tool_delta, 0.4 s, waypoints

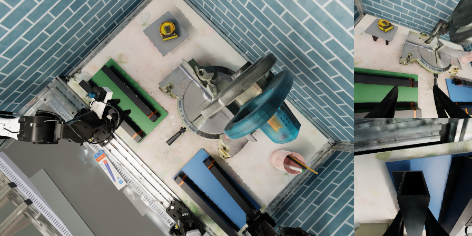R 312 819 -372, -7 100 7, -77 -1 -64, 30. L -190 644 68, 70 55 46, 69 -34 -64, 59. Camera 909, 0 100 5, 100 0 0

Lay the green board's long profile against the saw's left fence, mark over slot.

R487506509500493489470 L439388497548465430499
